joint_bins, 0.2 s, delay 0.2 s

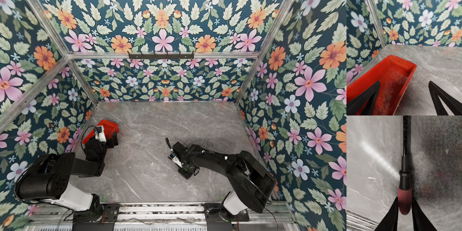R joints 44 92 48 -45 0 -5, 181 -135 16, -1 0 -100, 76 -65 0, 22. L joints 4 94 16 62 -5 -1, 382 344 99, 95 14 -27, 14 -99 -3, 94. Camera -51 -56 804, 63 0 -77, -1 -100 0

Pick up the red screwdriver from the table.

122 112 136 119 120 122 0 136 99 129 98 161 128 231
